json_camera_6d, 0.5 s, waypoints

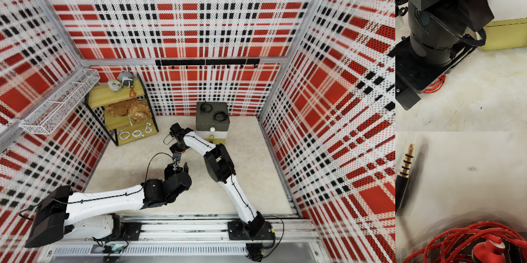R -114 120 911, -21 42 88, 76 -50 41, 85. L -82 160 671, 13 -41 90, 99 13 -9, 41. Camera 794, -1 -64 -77
{"right": {"position": [-0.114, 0.120, 0.911], "rotation": [-0.611, -0.761, 0.217, 0.764, -0.496, 0.412], "gripper": 0.085}, "left": {"position": [-0.082, 0.160, 0.671], "rotation": [0.078, -0.902, -0.424, 0.988, 0.127, -0.089], "gripper": 0.041}}

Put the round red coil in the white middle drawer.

{"right": {"position": [-0.112, 0.124, 0.916], "rotation": [-0.596, -0.771, 0.226, 0.779, -0.486, 0.396], "gripper": 0.086}, "left": {"position": [-0.082, 0.161, 0.671], "rotation": [0.081, -0.904, -0.419, 0.988, 0.129, -0.088], "gripper": 0.040}}
